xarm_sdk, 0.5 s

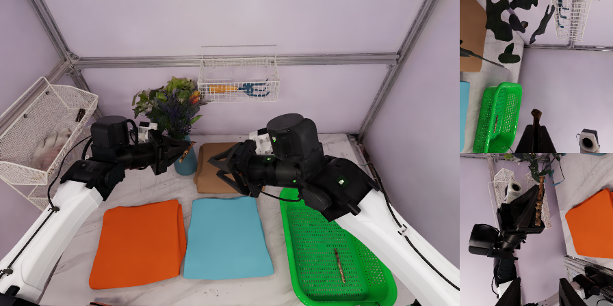R 264 21 403, 37 84 -40, -18 -36 -92, 33. L 377 121 345, 52 -80 -30, 16 -25 95, 6. Camera -51 -23 807, 66 4 -75, 2 -100 -3
right.set_servo_cartesian([263.6, 20.8, 402.8, -113.7, 1.3, -24.2])
right.set_gripper_position(305)
left.set_servo_cartesian([376.9, 120.5, 344.7, 107.4, -0.4, 33.2])
left.set_gripper_position(51)

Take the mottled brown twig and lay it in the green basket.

right.set_servo_cartesian([269.6, 26.9, 411.4, -111.3, 0.8, -24.9])
right.set_gripper_position(314)
left.set_servo_cartesian([352.2, 68.8, 388.8, 94.4, 0.0, 26.6])
left.set_gripper_position(0)
